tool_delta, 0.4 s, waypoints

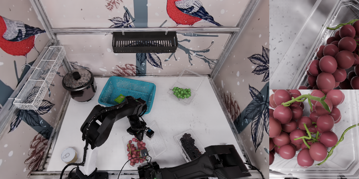R 50 838 176, -18 79 58, 95 0 30, 48. L 28 829 315, 27 84 -48, -69 -18 -70, 8. Camera 885, -1 77 64, 100 1 0

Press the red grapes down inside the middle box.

R500500500500500500501 L499507507495501497501
